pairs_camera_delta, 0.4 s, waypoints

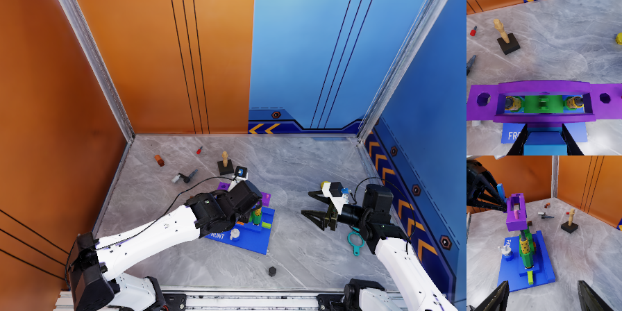R 238 150 753, -85 -18 49, 48 -66 58, 68. L 17 141 749, 20 -4 98, 96 22 -19, 30. Camera 872, -1 -66 -75

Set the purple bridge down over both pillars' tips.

R: position x=+0 y=+1 z=+0 rotation rx=+0.0 ry=-0.4 rz=+0.0 grip=-1 | L: position x=-2 y=+0 z=+1 rotation rx=+0.1 ry=+0.1 rz=-0.2 grip=-30
